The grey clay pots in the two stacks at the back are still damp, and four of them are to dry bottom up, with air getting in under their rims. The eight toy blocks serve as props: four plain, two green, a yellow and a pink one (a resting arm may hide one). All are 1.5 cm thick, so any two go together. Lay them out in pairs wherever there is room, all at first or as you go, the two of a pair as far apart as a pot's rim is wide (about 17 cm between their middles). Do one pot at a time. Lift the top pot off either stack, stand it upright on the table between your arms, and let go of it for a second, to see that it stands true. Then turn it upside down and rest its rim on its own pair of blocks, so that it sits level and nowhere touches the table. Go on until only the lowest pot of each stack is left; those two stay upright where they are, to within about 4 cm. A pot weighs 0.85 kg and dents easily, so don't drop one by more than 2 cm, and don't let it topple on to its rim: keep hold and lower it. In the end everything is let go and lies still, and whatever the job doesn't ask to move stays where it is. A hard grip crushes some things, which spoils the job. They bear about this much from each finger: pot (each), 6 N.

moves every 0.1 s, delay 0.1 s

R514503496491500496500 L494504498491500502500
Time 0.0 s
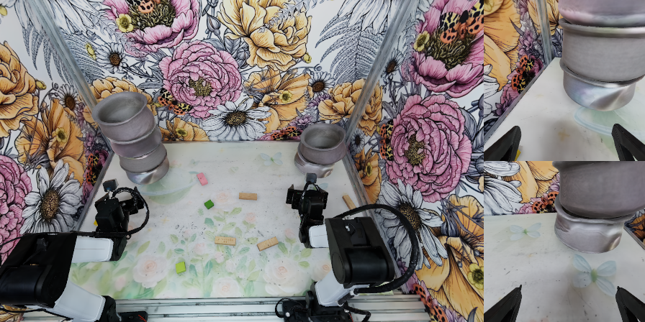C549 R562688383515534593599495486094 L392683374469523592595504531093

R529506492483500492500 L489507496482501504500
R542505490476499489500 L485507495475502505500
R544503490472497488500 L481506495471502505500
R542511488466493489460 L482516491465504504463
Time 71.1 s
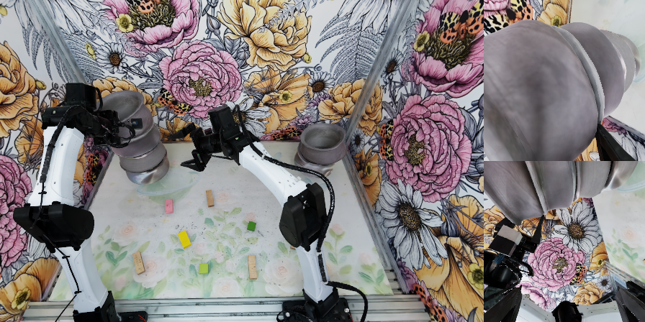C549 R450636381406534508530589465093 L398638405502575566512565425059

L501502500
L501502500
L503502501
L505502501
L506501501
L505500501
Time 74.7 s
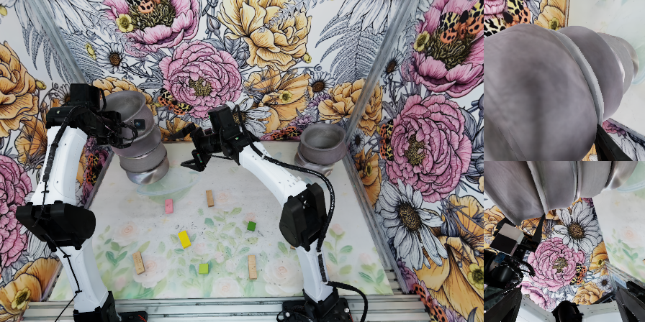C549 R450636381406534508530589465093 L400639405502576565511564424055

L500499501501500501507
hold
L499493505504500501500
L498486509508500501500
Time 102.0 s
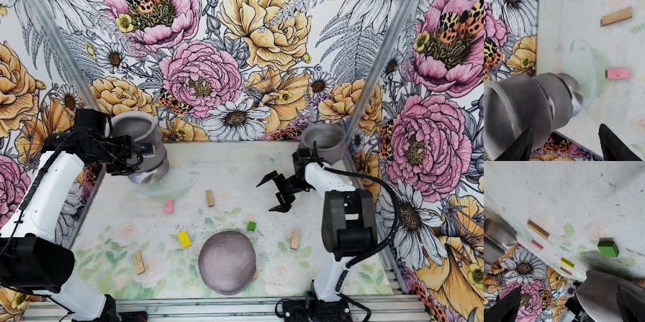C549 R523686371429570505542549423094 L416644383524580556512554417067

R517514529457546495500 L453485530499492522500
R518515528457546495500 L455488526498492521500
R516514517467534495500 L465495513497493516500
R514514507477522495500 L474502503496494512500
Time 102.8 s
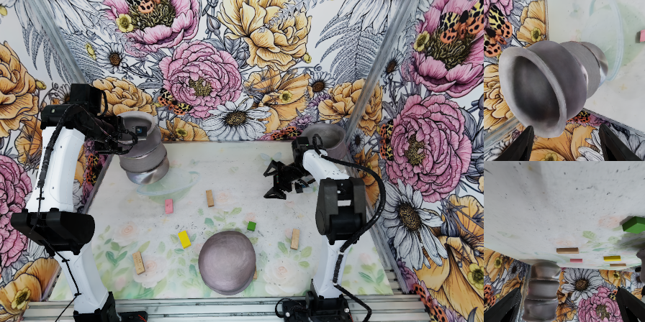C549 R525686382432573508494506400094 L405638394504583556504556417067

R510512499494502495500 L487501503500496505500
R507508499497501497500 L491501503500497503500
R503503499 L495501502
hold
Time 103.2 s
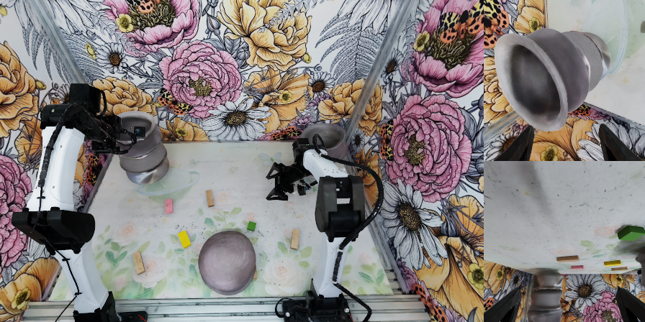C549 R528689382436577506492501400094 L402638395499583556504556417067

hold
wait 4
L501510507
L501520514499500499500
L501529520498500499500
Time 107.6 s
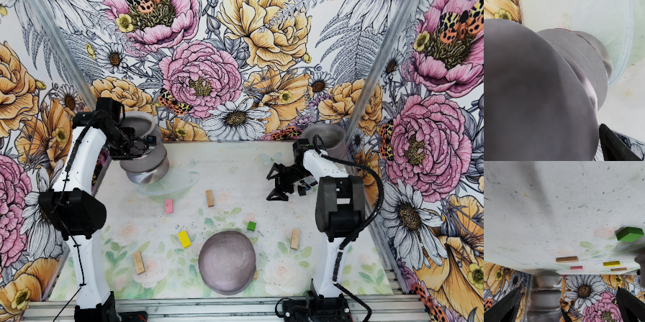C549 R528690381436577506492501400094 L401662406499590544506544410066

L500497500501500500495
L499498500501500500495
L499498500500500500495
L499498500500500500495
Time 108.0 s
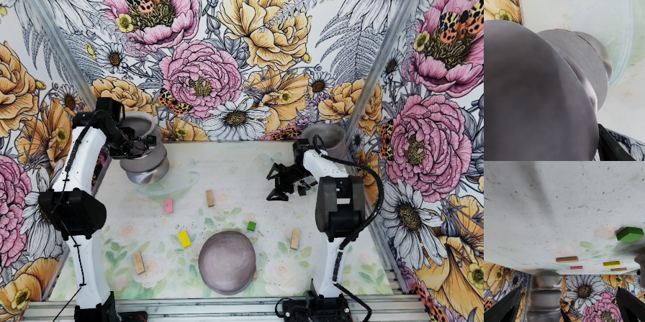C549 R528690381436577506492501400094 L401662406500590544506544410058

L499499501500500500495
L499499501501500500495
L499499502501500500495
L500499503501500500495
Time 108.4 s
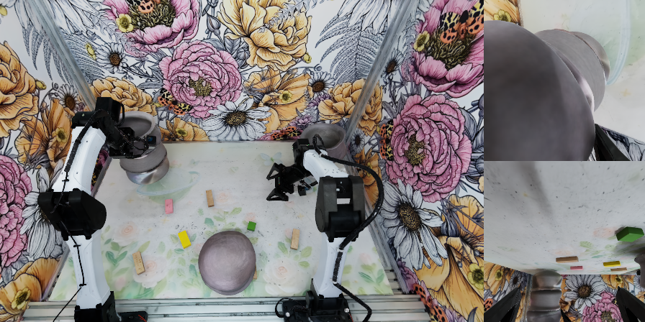C549 R528690381436577506492501400094 L401662405500590543506543410052

L500499504
L500498505
L500498505
L500499505
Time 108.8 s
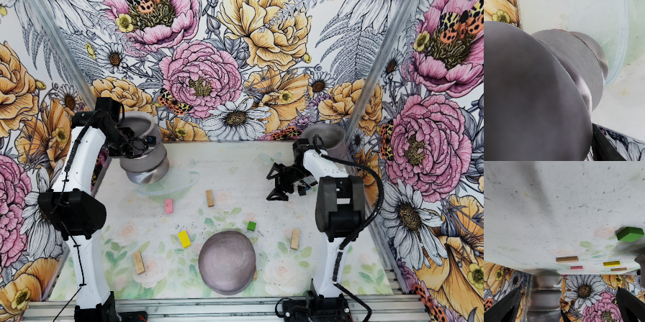C549 R528689381436577506492501400094 L401661404500590543506542410048

L500501505
L500500505
L500501505
L500501505
L499502504
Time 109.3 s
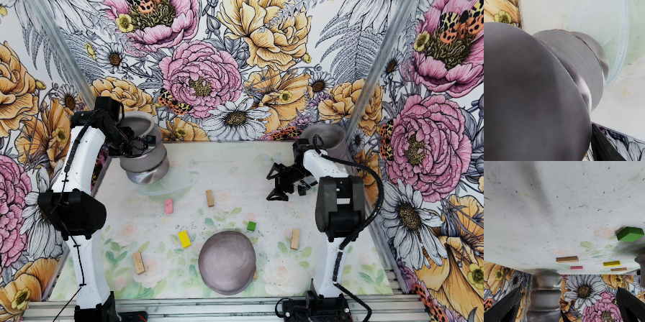C549 R528689381436577506492501400094 L401661404500590543506543410048

L499502504
L500502504
L500502504
L500502504
L500502503
L500503502
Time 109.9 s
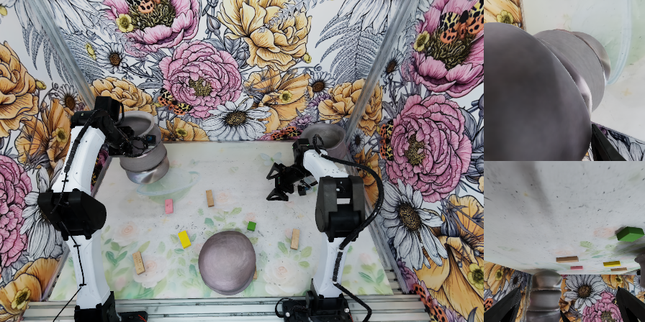C549 R528689381436577506492501400094 L401661405500590544506544410048

L500503502
L500503502
L500503501
L500503501
L500502501
L500503501
L500502501
L500502501
L500502501
L500502501
L500502500
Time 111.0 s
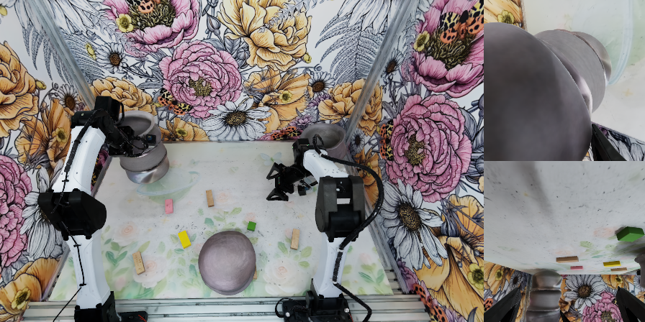C549 R528689381436577506492501400094 L401661406500590544506544411048

L500502498
L500502497
L500502497
L500502497499501500495
L500502497499501500495
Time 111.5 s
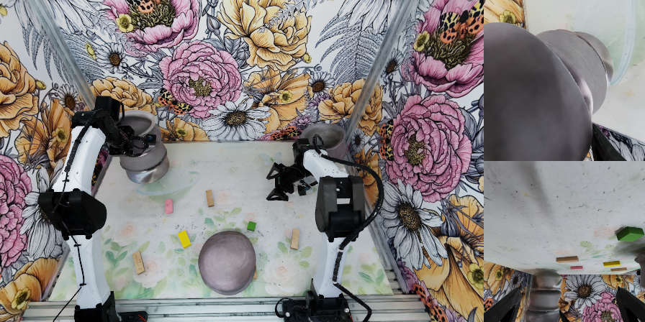C549 R528689381436577506492501400094 L401661406500589545506545411048

L500502497499501500495
L500501498499501500507
hold
hold
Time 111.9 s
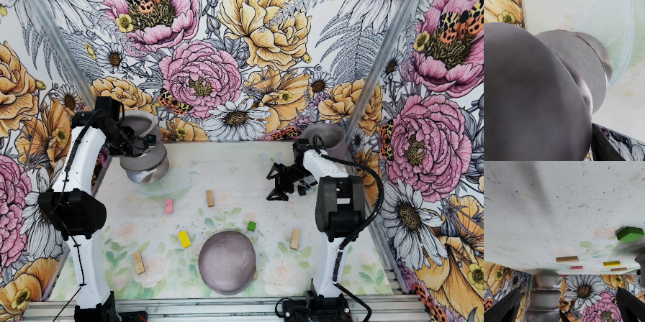C549 R528689381436577506492501400094 L401661406500589545506545411048

L501501498
L501501498
L501501498
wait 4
L501496503503500500500
L500492508506500501500
L500488511508500501500
L499485513510500501500
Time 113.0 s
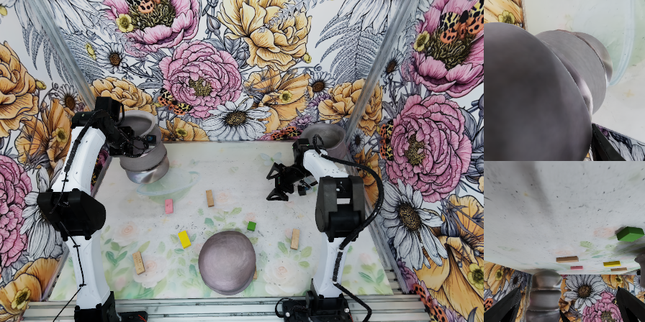C549 R528689381436577506492501400094 L401661406500589545506545411048

L498482515511500501500
L498479516513500501500
L498473515514500501500
L499467513514500501500
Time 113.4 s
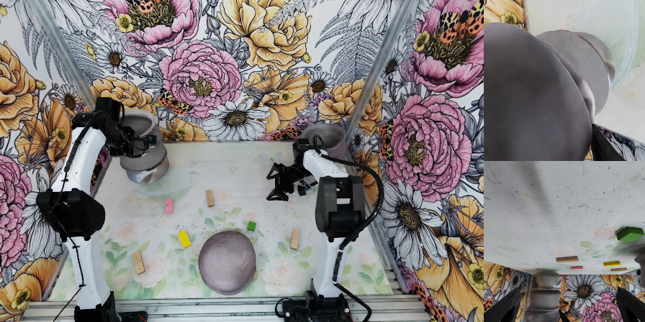C549 R528689381436577506492501400094 L401661407500588547505547412048

L499461511515500501500
L499455510516500501500
L499450510518500501500
L499444510520500501500
L499439509521500501500
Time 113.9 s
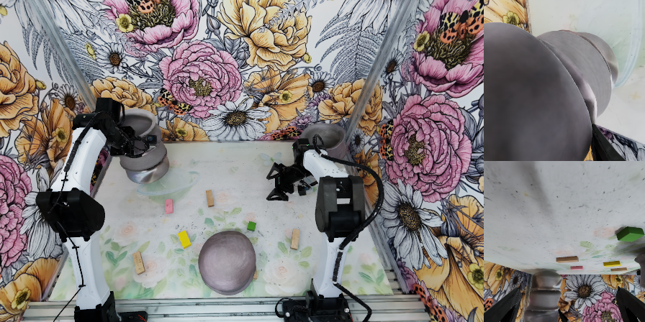C549 R528689381436577506492501400094 L401662408500588548505548412048

L500434508522500501500
L500435508522500501500
L500435508522500501500
L499435508522500501500
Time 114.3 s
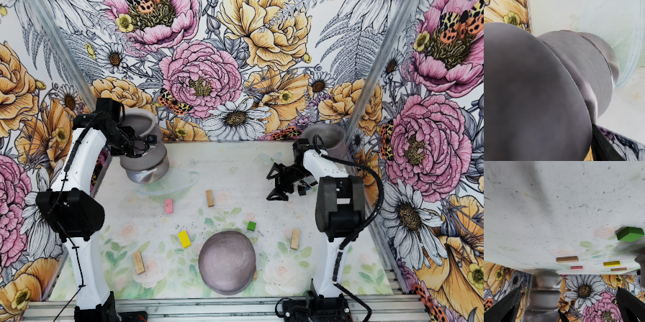C549 R528689381436577506492501400094 L401662408500588548505548412048

L499435508522500501500
L500435508522500501500
L500436508521500501500
L500437507521500501500
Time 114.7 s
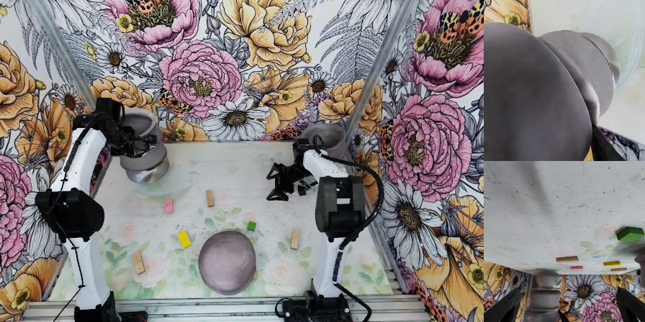C549 R528689381436577506492501400094 L401661408500587549505549413048

L499441506519500501500
L499449505516500501500
L499462502512500501500
L500478503507500501500
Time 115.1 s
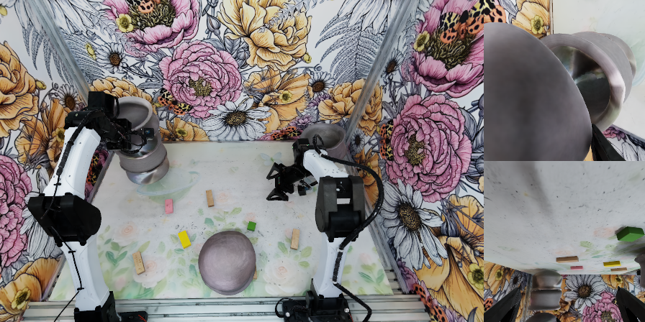C549 R528689381436577506492501400094 L401650409500580560505560420048

L500493503503500501500
L499503505
L498508504
L499508504
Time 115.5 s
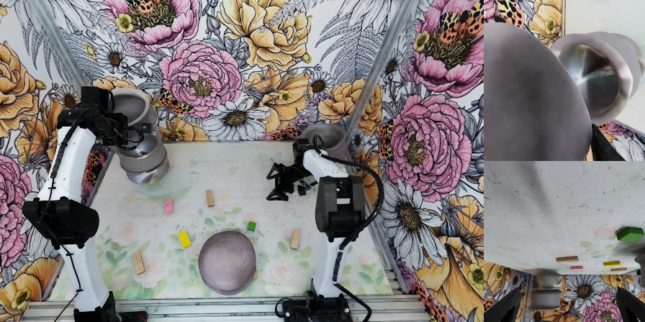C549 R528689381436577506492501400094 L401644409500577564504564423048

L514507499499502501500
L528505493499505502500
L544505486499509502500
L557500479500512502500
L563497477503514501500
L563495478507514500500
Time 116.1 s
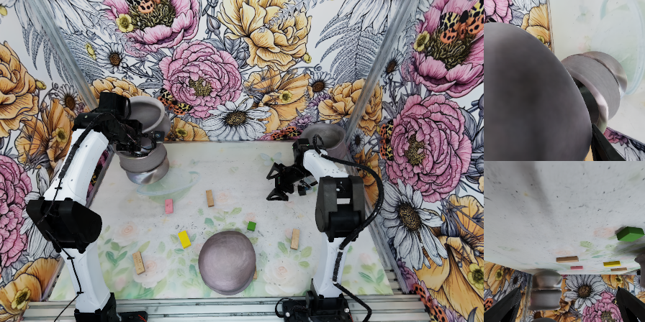C549 R528689381436577506492501400094 L415649405505580559495560420048

L557506481507513500500
L554519483506512499500
L552533484503512500500
L552542483501512500500
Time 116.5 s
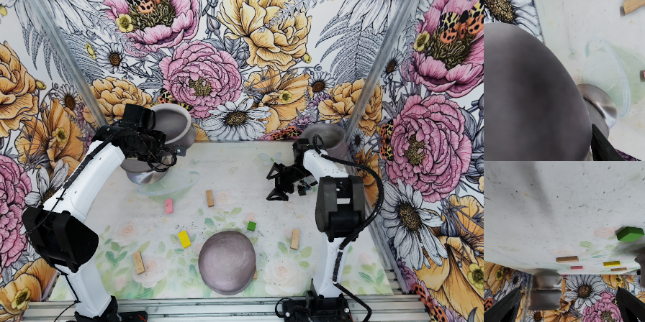C549 R528689381436577506492501400094 L437653396516578560482562424048

L552544481499512501500
L554541479500513501500
L554537478500513501500
L553536479500513501500
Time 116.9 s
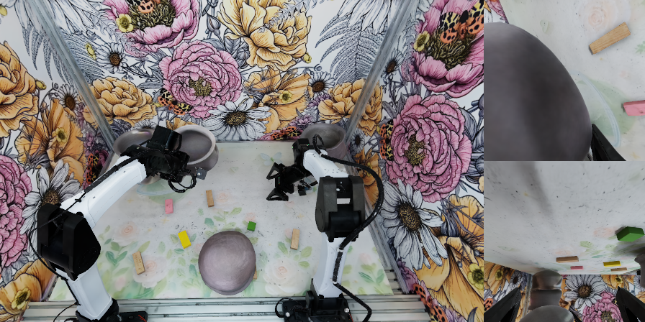C549 R528689381436577506492501400094 L454669387523582552468557424048

L552537479499512501500
L551542480497512502500
L547549481495511504500
L543557482493510505500
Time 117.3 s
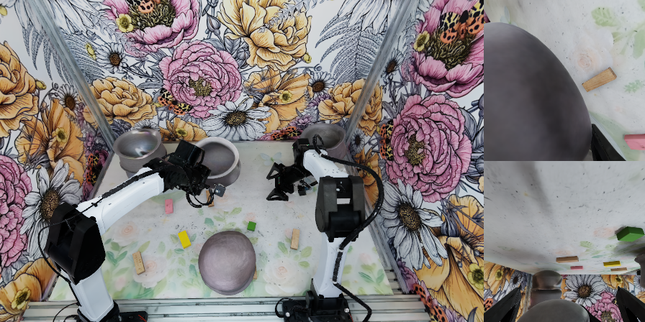C549 R528689381436577506492501400094 L473675379532581549457558431048

L535561483492508507500
L527560484491507507500
L516556488492504507500
L509552492493502506500
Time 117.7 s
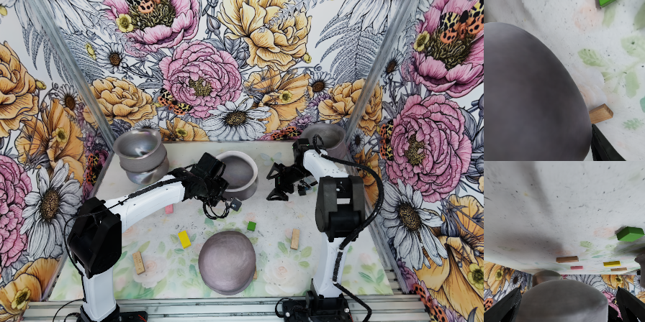C549 R528689381436577506492501400094 L487687374534585541447553434048

L502548494494501506500
L495547495494499506500
L491546492493499507500
L488546489491499508500
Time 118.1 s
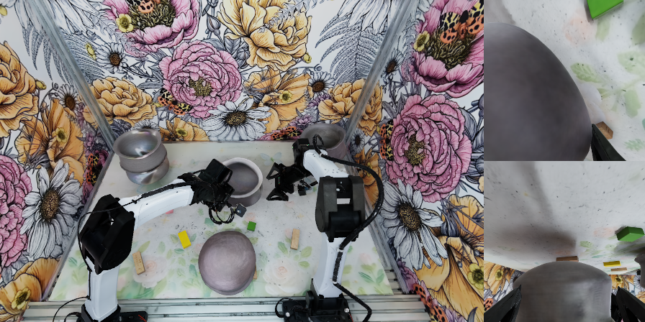C549 R528689381436577506492501400094 L490694373534586539445551434048

L486545487490499509500
L485544485490499509500
L485540485491499509500
L486537486491499508500
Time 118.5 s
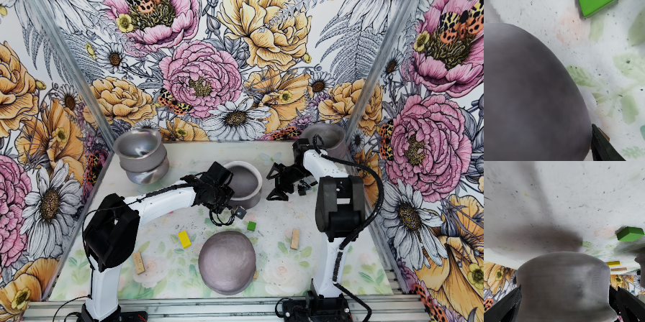C549 R528689381436577506492501400094 L489698373532587537444549433048

L487534487492499508500
L487533488492499507500
L487533488492499507500
L487533488492499507500
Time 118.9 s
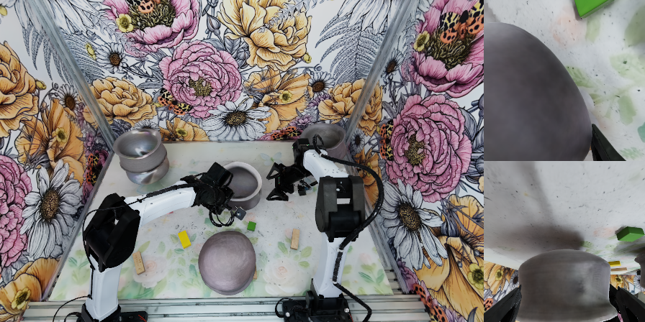C549 R528689381436577506492501400094 L489699372532588537444548433048

L488530488493499507500
L490522490494499506500
L493511494496499504500
L493510493496500503500
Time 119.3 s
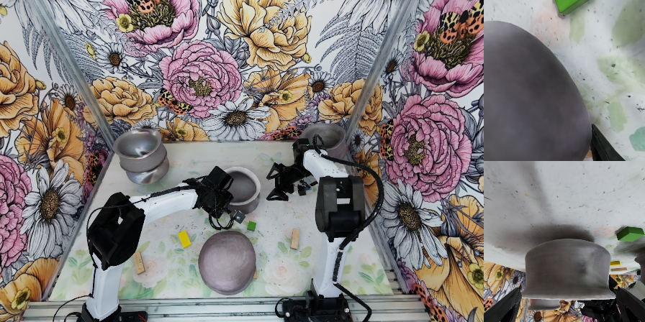C549 R528689381436577506492501400094 L488704371529590534443544431047

L493510493496500503500
L494510493496500503524
L494510494496500503524
L491512491495500505514
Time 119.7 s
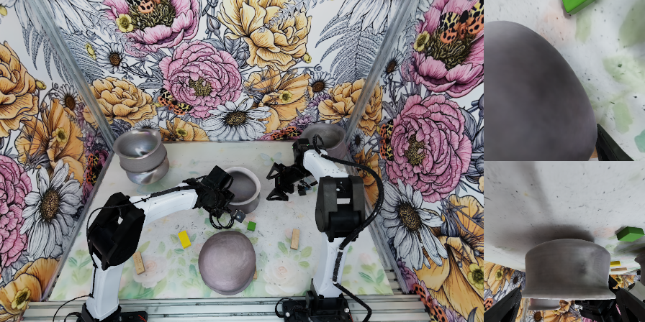C549 R528689381436577506492501400094 L489703372531588536444547432063

L488514487493500506500
L488515487493500506500
L489514487493500506500
L488496486494500505500
